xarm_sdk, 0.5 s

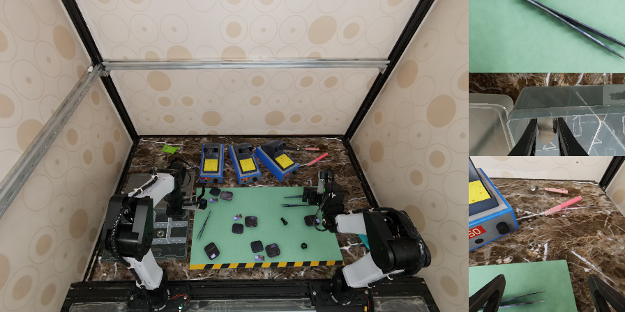R 383 -311 62, 86 -10 -50, -8 -99 6, 91. L 280 265 41, -8 0 -100, -100 -3 8, 22. Camera -118 64 898, 63 -2 -77, -2 -100 1
right.set_servo_cartesian([383.0, -310.8, 61.7, 173.1, -59.9, 1.3])
right.set_gripper_position(850)
left.set_servo_cartesian([279.9, 265.1, 41.2, 175.6, 0.0, -88.0])
left.set_gripper_position(201)

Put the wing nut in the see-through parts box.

right.set_servo_cartesian([383.1, -310.8, 61.8, 173.2, -59.9, 1.3])
left.set_servo_cartesian([273.6, 264.7, 33.0, 174.2, 0.4, -88.5])
left.set_gripper_position(0)
